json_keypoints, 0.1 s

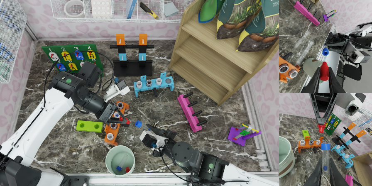R 184 -35 204, 65 68 -33, 75 -52 41, 18. L 208 53 249, -31 -75 -58, -54 -36 76, 17. Camera 21 -1 896, 40 -1 -91, 0 -100 1
{"right": {"points": [105.3, -116.9, 244.2, 169.8, -25.6, 196.6, 197.9, -45.2, 212.0]}, "left": {"points": [244.5, 143.9, 318.6, 197.6, 46.6, 263.0, 217.8, 60.1, 234.8]}}

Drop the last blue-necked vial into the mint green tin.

{"right": {"points": [105.2, -116.7, 244.4, 176.3, -30.2, 200.2, 191.3, -40.7, 208.4]}, "left": {"points": [199.2, 141.9, 321.0, 158.9, 51.6, 252.3, 168.1, 61.1, 237.3]}}
